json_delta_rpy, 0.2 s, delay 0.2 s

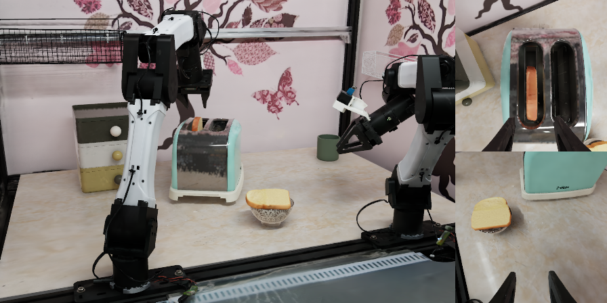R 180 -242 168, 41 67 -62, 85 -53 -1, 37. L 421 56 251, 45 -23 -86, -44 -90 1, 42. Camera -784 407 488, 90 -33 -28, -34 -94 0

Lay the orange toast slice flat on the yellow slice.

{"right": {"grip": 0.40}, "left": {"position": {"x": -0.5, "y": -0.1, "z": -0.1}, "rotation": {"roll": 0.0, "pitch": 0.2, "yaw": 0.0}}}
